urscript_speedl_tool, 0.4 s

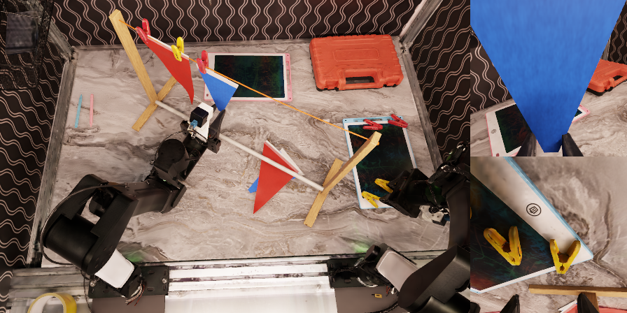R 393 791 211, -25 93 26, -58 7 -81, 47. L -48 688 393, 51 -2 86, 86 5 -51, 23. Camera 866, -1 93 37, 100 1 0

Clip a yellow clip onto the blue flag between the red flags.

speedl(in_tool([-0.001, 0.000, 0.000, 0.00, 0.00, 0.00]), a=5) # right
rq_move(125) # right
speedl(in_tool([0.000, 0.000, 0.000, 0.00, 0.00, 0.00]), a=5) # left
rq_move(208) # left
